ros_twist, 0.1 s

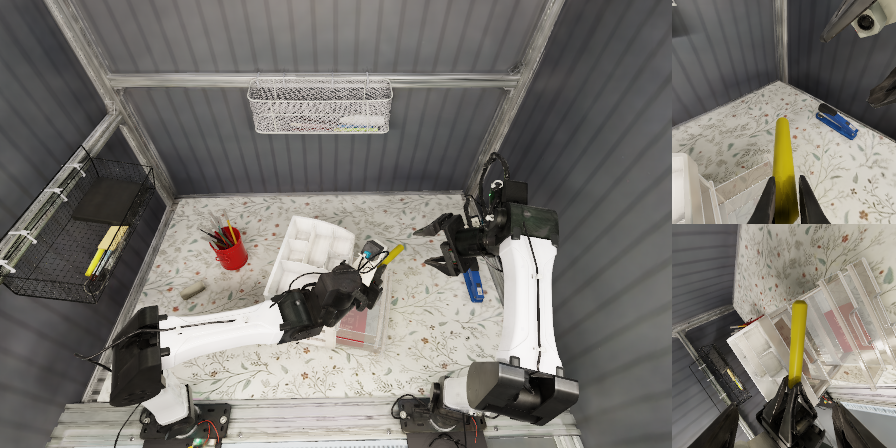R 274 -255 321, 39 63 -68, -61 -38 -70, 64. L 260 -156 267, 71 -64 -29, -67 -74 -4, 18. Camera -118 -56 886, 63 -1 -77, -2 -100 -1

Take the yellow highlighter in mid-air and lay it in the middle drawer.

right_twist: {linear: {x: 0.008, y: -0.011, z: -0.005}, angular: {x: -0.02, y: 0.01, z: -0.02}}
right_gripper: {position: 0.064}
left_twist: {linear: {x: 0.002, y: 0.003, z: 0.003}, angular: {x: -0.01, y: -0.03, z: 0.03}}
left_gripper: {position: 0.000}
